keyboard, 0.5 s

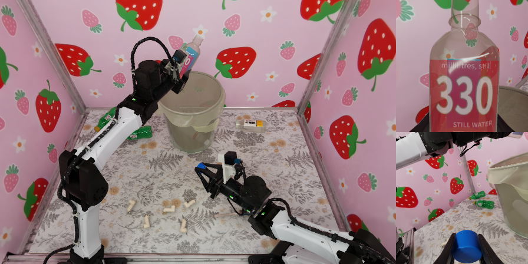R 4 633 381, -80 -5 60, 55 35 76, 30. L -63 470 697, 48 4 88, 79 42 -45, 55. Camera 875, -1 76 64, 100 1 0

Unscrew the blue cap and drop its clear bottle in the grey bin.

R> x13 L> r1 w1 x11
